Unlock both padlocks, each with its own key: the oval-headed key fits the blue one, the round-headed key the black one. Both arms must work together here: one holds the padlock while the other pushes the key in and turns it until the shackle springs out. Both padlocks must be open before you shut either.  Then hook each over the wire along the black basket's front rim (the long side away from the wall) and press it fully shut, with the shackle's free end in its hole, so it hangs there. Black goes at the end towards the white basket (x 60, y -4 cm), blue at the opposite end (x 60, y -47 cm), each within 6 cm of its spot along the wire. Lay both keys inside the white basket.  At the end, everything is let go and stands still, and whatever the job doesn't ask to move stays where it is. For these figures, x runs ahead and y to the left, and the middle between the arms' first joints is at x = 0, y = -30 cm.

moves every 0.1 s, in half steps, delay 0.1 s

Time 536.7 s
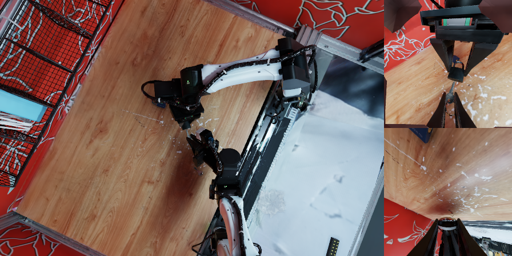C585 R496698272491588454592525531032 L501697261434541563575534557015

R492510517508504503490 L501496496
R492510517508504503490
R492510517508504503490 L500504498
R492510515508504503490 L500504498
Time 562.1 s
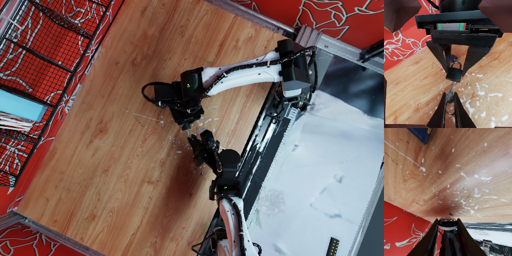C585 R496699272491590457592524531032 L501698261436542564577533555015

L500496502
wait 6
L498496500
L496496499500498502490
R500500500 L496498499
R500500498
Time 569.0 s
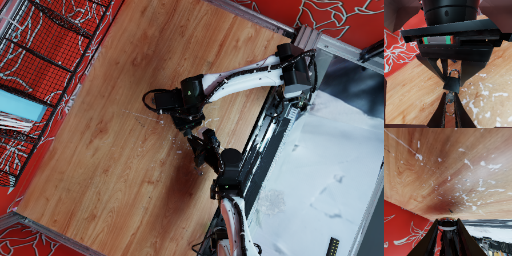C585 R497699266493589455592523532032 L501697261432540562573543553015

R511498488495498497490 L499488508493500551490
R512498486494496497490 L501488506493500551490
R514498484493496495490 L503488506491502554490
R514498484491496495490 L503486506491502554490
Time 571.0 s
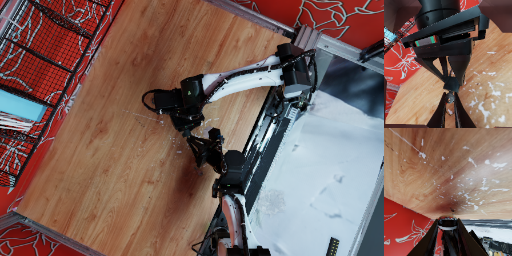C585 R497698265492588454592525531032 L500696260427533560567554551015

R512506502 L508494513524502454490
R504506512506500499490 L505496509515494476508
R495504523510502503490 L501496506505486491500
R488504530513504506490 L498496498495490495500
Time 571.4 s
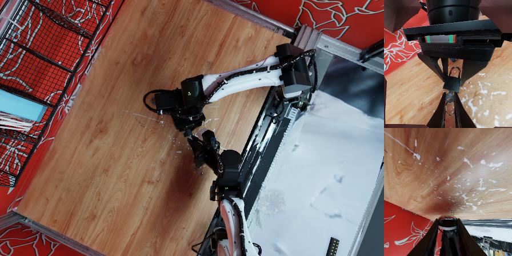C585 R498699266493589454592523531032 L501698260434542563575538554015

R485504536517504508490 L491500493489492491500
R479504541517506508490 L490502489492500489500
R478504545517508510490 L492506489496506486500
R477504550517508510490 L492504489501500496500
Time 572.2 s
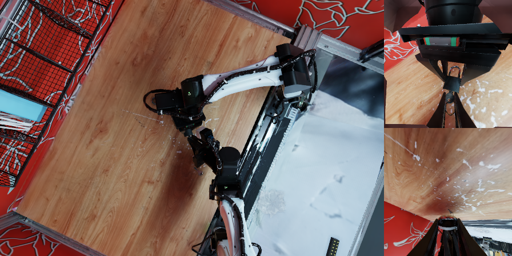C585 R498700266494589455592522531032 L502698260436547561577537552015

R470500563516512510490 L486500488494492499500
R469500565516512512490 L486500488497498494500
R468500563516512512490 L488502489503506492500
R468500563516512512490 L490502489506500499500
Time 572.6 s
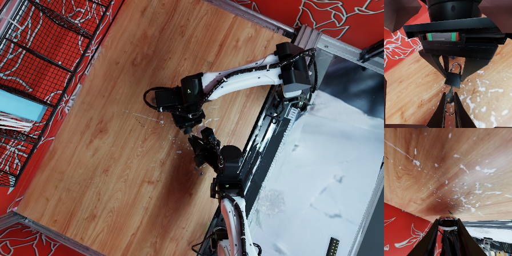C585 R498700268493589456593522530032 L502698260437549560577537552015

R470500563516512510490 L492502489507494507500
R471500565516512510490 L494500489504486514500
R471500565516512510490 L490498487498478516500
R471500565517512510490 L490500487495484509500
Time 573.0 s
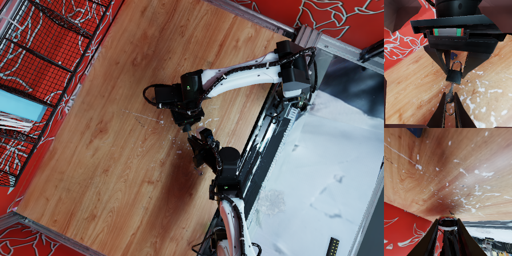C585 R496700271492590456594522527032 L502697260436547561576537553015

R470498563516510510490 L488504487492492499500
R473498556514510510490 L488520484491500493500
R473496554512510511490 L491530477490508489500
R473496550512508511490 L493530479491508491500
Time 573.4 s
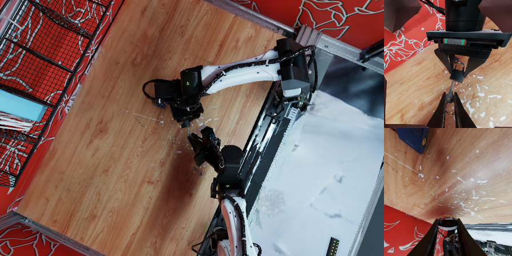C585 R496701274490590458594522526032 L501694262435545562576534555016

R474496546512508511490 L499534478489506493500
R475496542512506511490 L503540477488504498500
R475496540512506511490 L503542475486502498500
R475496540512506511490 L501540476486500500500
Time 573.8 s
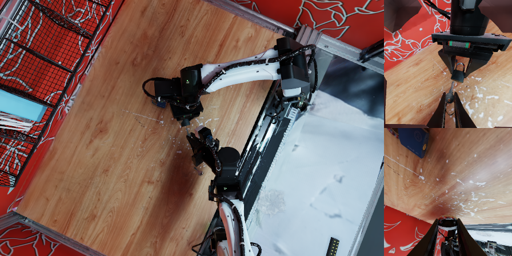C585 R495701275490590458594522525032 L501693262438545564578531554016

R475496540512506511490 L499540476486500500500
R476494534509506509490 L499534478488500500500
R481492521507504509490 L498524484490500499500
R485492508503502508490 L497514492494500499500
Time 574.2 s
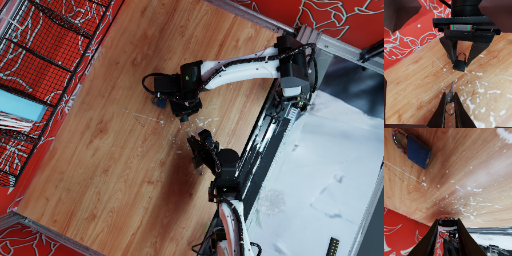C585 R494701280488592462594522524032 L501696260439548563579533552016

R488490502501500506490 L497508496
R492490499 L499508496
R496490499 L500506498
R496492499 L500504498
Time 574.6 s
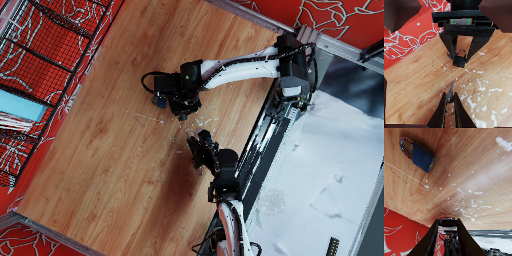C585 R493701280486592464594524524032 L501697259439549562579533552016

R498492498 L500504498
R498494498
R500494498
R500496498
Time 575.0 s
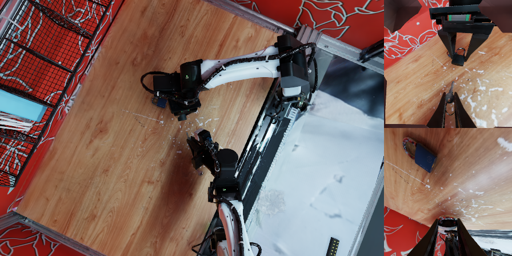C585 R492701280485592464594525524032 L501698259439549562579534551016

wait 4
R528512496499494494490 L482496502498498498490
R552524495500488488490 L464490503493494495490
R578536493502486482490 L443472510497490492490
R594544493503484475490 L434450521503488494490
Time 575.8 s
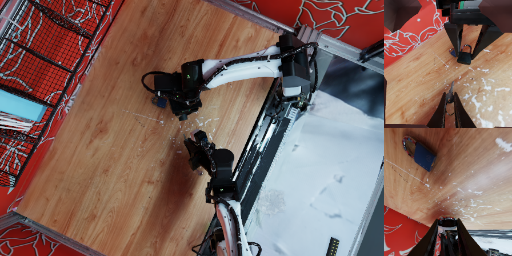C585 R494701281486592464593524526032 L497698257438552558578534553015

R602546492502484473490 L431438530507488493490
R582538493501486478490 L453452525505494495490
R578534491501486480490 L452456519503494495490
R575530490499488480490 L449456513503494495490
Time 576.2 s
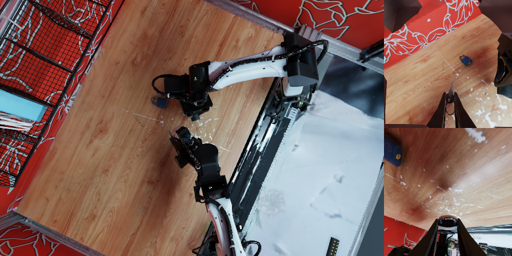C585 R505705281496593464594516531032 L486691260435552555574530560015

R583534491501486478490 L433444515505490495490
R571528490499488480490 L450448515506492497490
R565530491500490482490 L451448513506492497490
R564534493500492482490 L448450505506492497490
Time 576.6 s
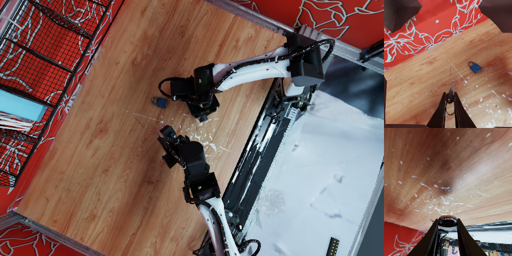C585 R513708281502594465593511536032 L476685260432553551571527565015

R568540493499492480490 L434442501507490495490
R555534492500492484490 L444446502508492497490
R549532491500492486490 L450444501508494499490
R547532491498492486490 L449446499506494497490
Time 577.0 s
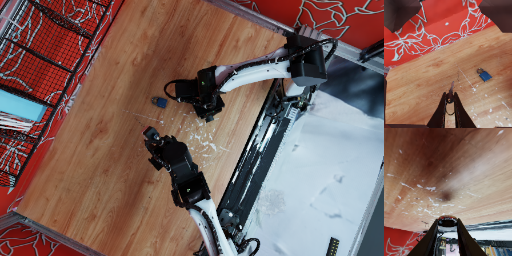C585 R519711281508593465592507538032 L466679258430553547566525571015

R552536493500492486490 L436438493508490497490
R548532493500494486490 L447444497508492499490
R542530494498496486490 L451444493508494499490
R535528493498496488490 L452446488506494499490
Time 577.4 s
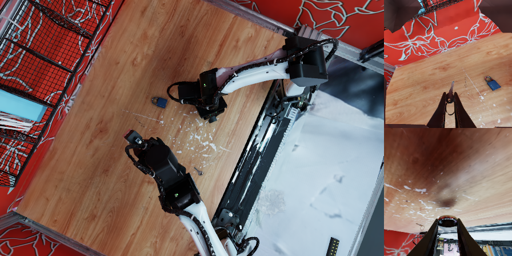C585 R522714280510593465591505540032 L457672256428553544562522575015

R536532495498496488490 L439436482508492499490
R536530495498496488490 L452442486508492501490
R536530495500496486490 L455442484508494501490
R536532495500498486490 L455444480508494499490
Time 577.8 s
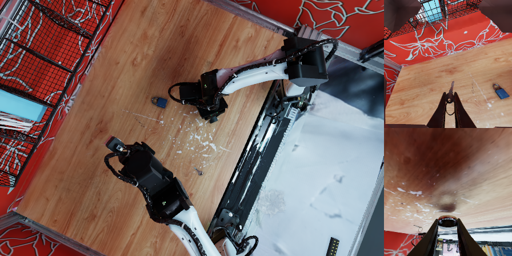C585 R522716280510593465591505541032 L448666252425553541557520580015

R538534495500498484490 L446434473508492499490
R540534495500498484490 L453440478508492501490
R538530495500498484490 L459440477508494503490
R536528495500498484490 L460444473508494501490
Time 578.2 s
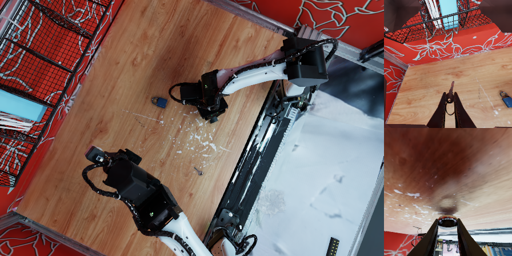C585 R523717280510593465591506541032 L439659246423552537552517584015

R536526495500498484490 L451436466508492501490
R536526495500498484490 L458440473508494503490
R532524496500498484490 L464438471508494503490
R522518497500498488490 L467442468508496501490
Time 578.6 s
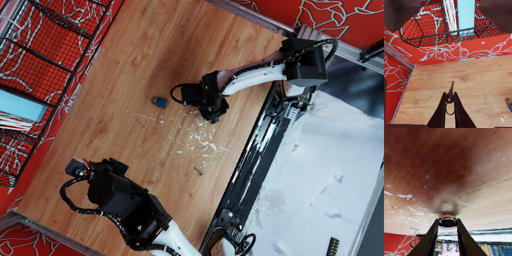C585 R525719280513593465591503542032 L432653239421552534547514587015

R514510498501500492490 L460434457508494503490
R510502501 L465440466506494503490
R508502501 L471440466506494503490
R506500501 L473440463506496503490
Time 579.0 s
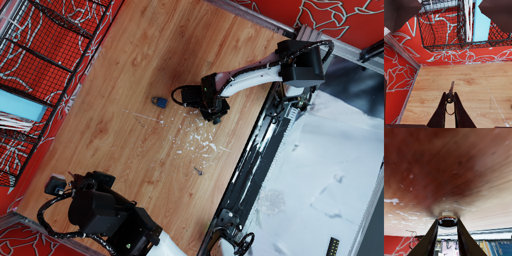C585 R526720279515592465591501542032 L426647231420551530542512590015

R504500501 L467436452508494503490
L472444459507494505490
L476442459507494505490
L480442458506496503490
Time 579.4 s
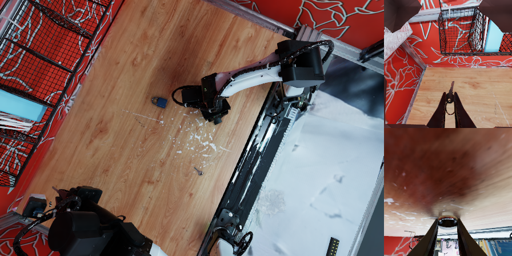C585 R527720279516592465591500542032 L420640223418550526536510593015

L477432447509494505490
L480440456507496505490
L486442456507496505490
L488444455507496505490
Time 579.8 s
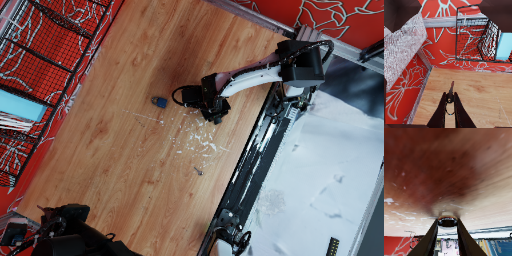C585 R527720279517592465591500542032 L417634213416549523531508595015

L484438446507494505490
L488444455507496507490
L492442455507496507490
L496444454507496507490
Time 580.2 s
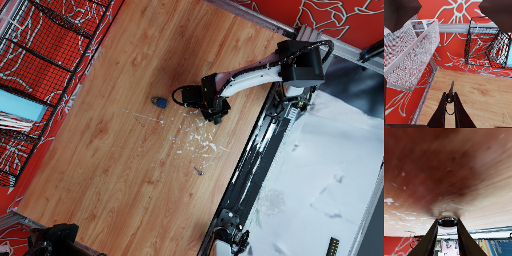C585 R527720279517592465591500542032 L414628204415548519525506597015

L495436446507494507490
L497430436507492509490
L501432435507492509490
L503446451505496507490
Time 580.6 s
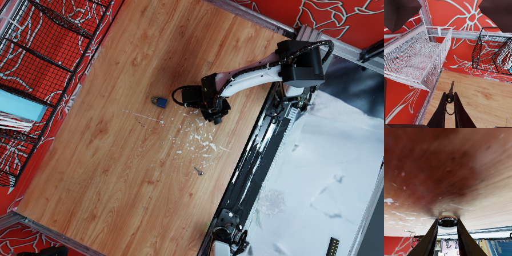C585 R527720279517592465591500542032 L413621193413546515519504598015

L507448451505496505490
L508450453505498505490
L508454456505498505490
L509454462503498506490
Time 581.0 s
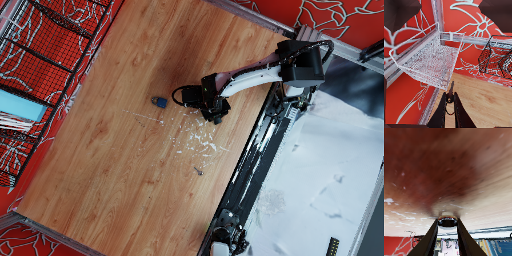C585 R527720279517592465591499542032 L413615183411545511513502599015

L506456473503498508490
L503458477501498510490
L504464483501500508490
L502466488501500508490
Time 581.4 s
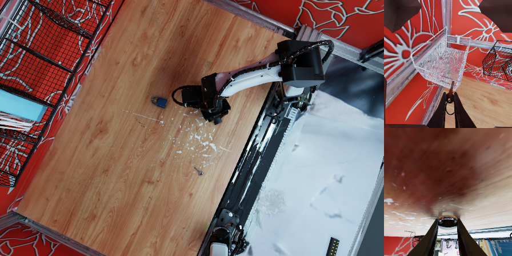C585 R527720279517592465591499542032 L413611177411544508510501600015

L503462490501500510490
L503466492501502510490
L503466494501502510490
L501464492501502510490
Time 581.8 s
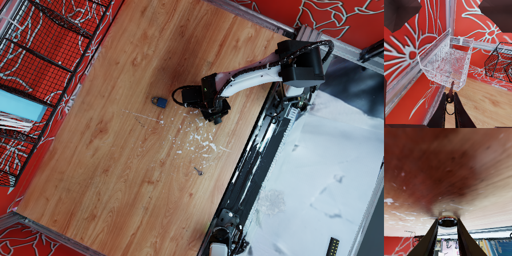C585 R527720279517592465591499542032 L413609174410543507508501600015

L501464496501502510490
L500468502501502510490
L503474506501504508490
L501476506501504508490
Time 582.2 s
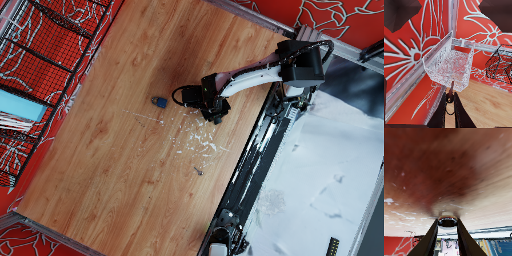C585 R527720279517592465591499542032 L413608172410542506507501600015

L501476506501504508490
L501474506501504508490
L501478506501502508490
L501484504501502506490
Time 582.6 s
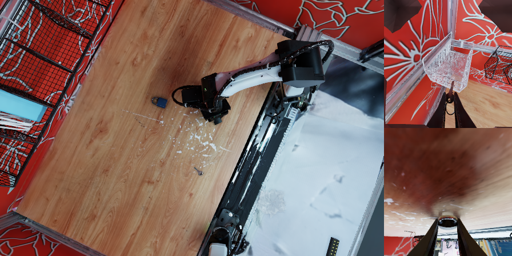C585 R527720279517592465591499542032 L413606173409541507508500600015

L500492502
L500492502
L500494502
L500494500
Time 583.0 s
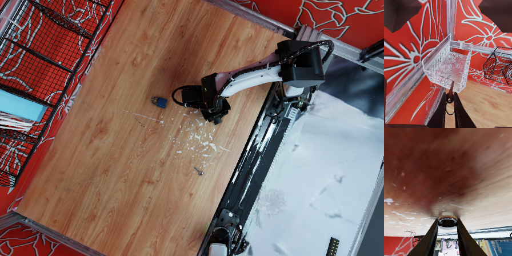C585 R527720279517592465591499542032 L414606173409540508508500600015

L500494500
L500496500
hold
hold
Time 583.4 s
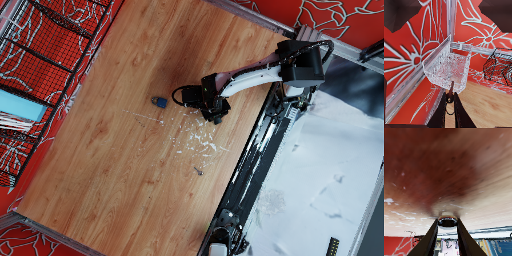C585 R527720279517592465591499542032 L413605173408539508508500600015

hold
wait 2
R502500500500500500533 L486496504501498504490
R504498501500500498533 L469490508499498508490
R508492501499500496528 L448496519499498510490
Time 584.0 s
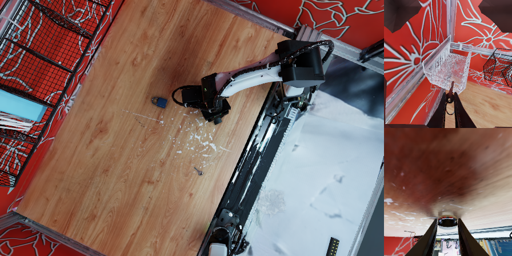C585 R527720279517592466591499542048 L413605173408538508508500600015

R508486501 L429506524501498508490
R512468502499498494500 L425520528
R514452502499498494500 L431524524500496500490
R503428506500492500506 L446524516500494498490
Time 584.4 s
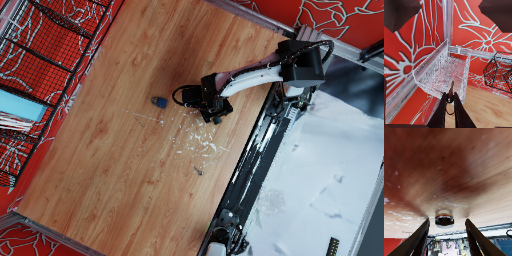C585 R528719280519592467591496542063 L404607177407536509510501599015

R493412507501486506506 L457518510502494498490
R469412510504478514500 L469518506501494496490
R451422513504474518500 L472516504501494496490
R443436514505470520500 L476520505501496494490
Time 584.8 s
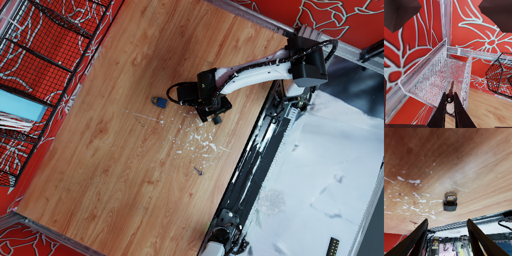C585 R523708281516594470588500547068 L397609179407535509510501600015

R467464511503476510500 L484524504501496492490
R464484515507474507500 L490524501501496490490
R454494518509470509500 L494522501501496492490
R442492518508470513500 L496518501501496492490
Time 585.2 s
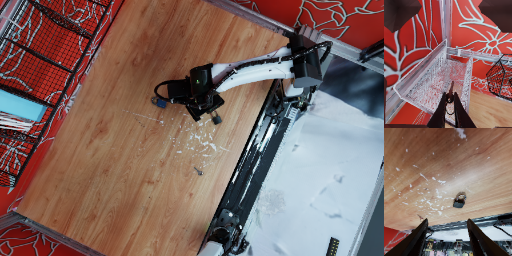C585 R513701283511596476581505558068 L395609179407535508510501600015

R430492520508466517500 L498522500501496492516
R427496524512462516500 L498520500501496492516
R438498521510466513500 L496520501501496494513
R437500523512466514500 L496518501501496494500
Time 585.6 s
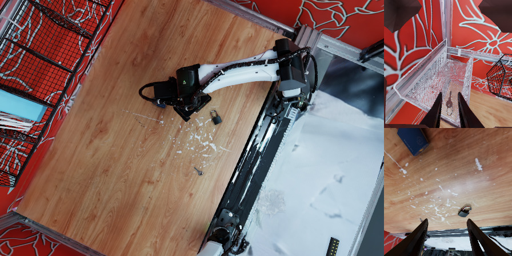C585 R502701285506598482572508569068 L395609179407537508509501600029

R433500525514464514500 L496512501
R437498523512468514500 L496510501
R429504524512466516500
R427508528514464516500 L502494500
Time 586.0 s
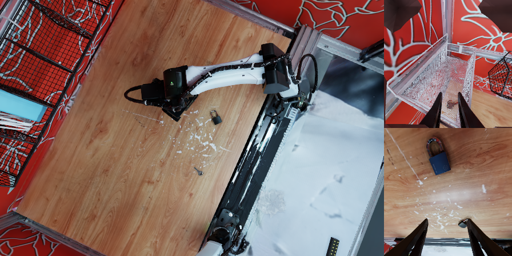C585 R492701287502599489559508580068 L394612179408540507507500600030

R431508526514468516500 L504490499
R433516527514470514500 L502490500
R441520528514472512500 L502490500
R439520527512474514500 L500496500
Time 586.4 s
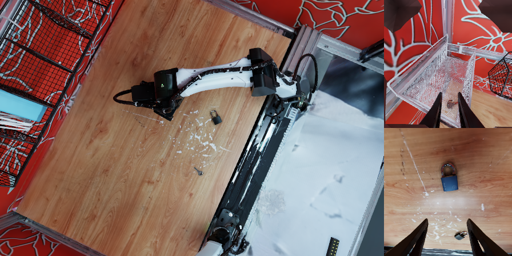C585 R483703289497600496546505589068 L395611179408539506507500600030

R447516523510480513500 L498506500
R454516520508484511500 L498508500
R460514518506486511500 L498508500
R464514517503490510500 L498504500
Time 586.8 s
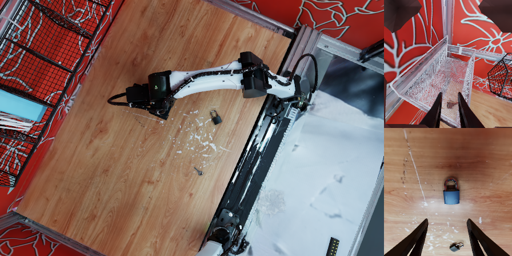C585 R477707291494600501537501593068 L395611179408539506507500600030

R468514515503492508500
R468514515503494508500
R470512514501494508500
R471510512501494508500
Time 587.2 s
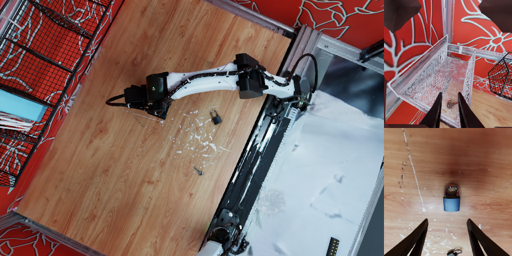C585 R475710292493600503534499594068 L395612179408539506507500600030

R471506512501494508500
R473504512501496508500
R477502511499496508500
R481500511499498506500
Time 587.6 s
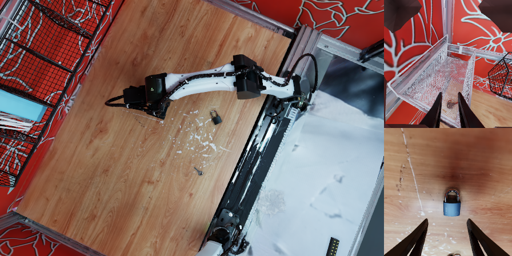C585 R473711293493600504532499595068 L395612179408539506507500600030

R483498508499498506500
R485498508
R485498508
R485498508
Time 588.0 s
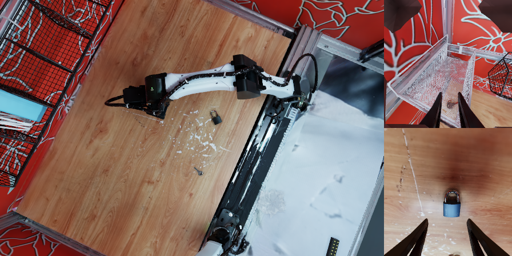C585 R473711293492600504531499595068 L395612179408539506507500600030

R489500506
R494500501
hold
R499500496
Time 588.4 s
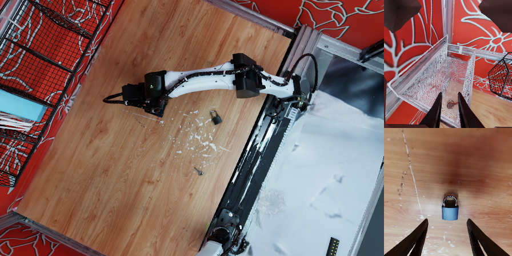C585 R471711295490599504531499595068 L395611179408539506507500600030

R501500496
R501500496
R501500496
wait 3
R498510500498502502500 L510494499
R496518503499502506500 L522488497500502502500
R503534504499502504500 L543480492
R515540504500502500500 L569468488500502502500
R506522503 L591464484500500498500
